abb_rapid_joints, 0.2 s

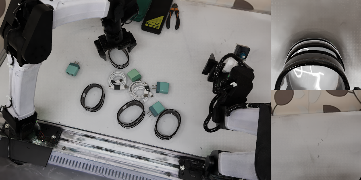R joints 3 84 14 54 7 3, 362 -296 107, 96 -5 -26, -6 -100 -3, 93. L joints -30 125 98 -64 1 -66, 357 94 38, -1 -1 -100, 59 -81 0, 93. Camera -85 -81 698, 42 10 -90, 22 -98 0
T_ROB_R: MoveAbsJ [3.3,84.0,14.0,53.9,6.6,3.0], vmax, fine, tool0;
T_ROB_R: g_MoveTo 93.4;
T_ROB_L: MoveAbsJ [-30.4,124.8,97.6,-64.2,1.2,-66.3], vmax, fine, tool0;
T_ROB_L: g_MoveTo 93.4;

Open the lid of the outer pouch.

T_ROB_L: g_MoveTo 65.4;
